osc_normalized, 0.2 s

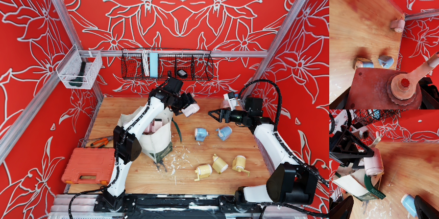R 372 -192 274, 51 78 -36, 57 -62 -53, 88. L 422 -66 260, 30 -67 -68, 14 -67 73, 86. Camera -135 67 880, 65 0 -76, 0 -100 0

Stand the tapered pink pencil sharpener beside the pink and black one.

[0.010, 0.017, 0.024, 0.018, -0.052, 0.036, -0.94, -0.005, 0.001, -0.008, 0.003, 0.010, 0.002, 0.02]
